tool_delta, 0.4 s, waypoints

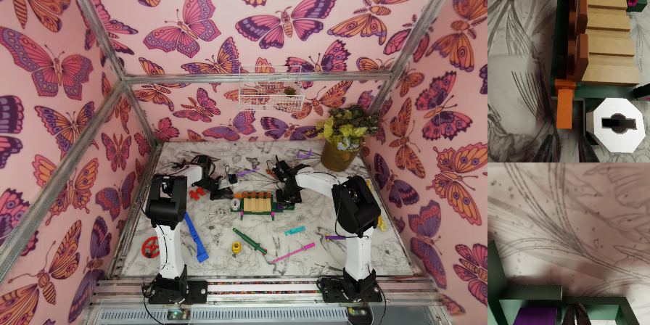R 174 864 450, -3 100 0, 100 3 1, 0. L -75 844 495, 69 72 -2, 1 -4 -100, 25. Camera 885, -1 78 63, 100 2 0

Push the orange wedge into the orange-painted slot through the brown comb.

R496506491497498501500 L510500445514502492499
